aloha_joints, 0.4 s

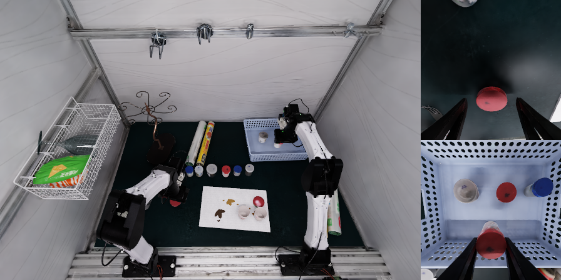R joints 0 135 132 -67 0 -1, 535 -300 110, 32 0 -95, 2 -100 0, 42. L joints -16 94 56 -49 0 0, 269 228 26, 3 0 -100, -27 -96 0, 81. Camera -83 62 905, 62 0 -78, -1 -100 -1
[-0.287, 1.647, 0.979, -0.857, -0.007, -0.008, 0.87, 0.004, 2.364, 2.298, -1.176, 0.001, -0.013, 0.44]

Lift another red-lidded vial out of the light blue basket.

[-0.286, 1.673, 0.949, -0.832, -0.010, -0.008, 0.87, 0.141, 2.061, 1.999, -1.064, 0.011, -0.009, 0.33]
